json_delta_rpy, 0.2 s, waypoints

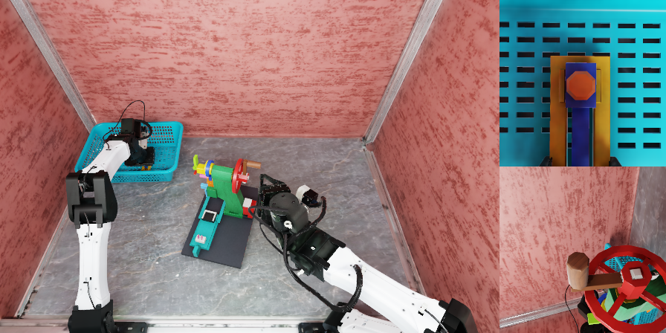R 305 -106 282, 93 28 -23, -26 5 -97, 36. L 601 332 23, 46 2 -89, 4 -100 0, 32. Camera -123 -66 882, 63 -1 -78, 0 -100 1

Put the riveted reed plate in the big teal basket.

{"right": {"position": {"x": 0.0, "y": 0.0, "z": -0.1}, "rotation": {"roll": 0.0, "pitch": 0.1, "yaw": 0.0}, "grip": 0.38}, "left": {"position": {"x": 2.5, "y": 1.6, "z": -3.9}, "rotation": {"roll": 0.3, "pitch": -0.5, "yaw": 0.0}, "grip": 0.28}}
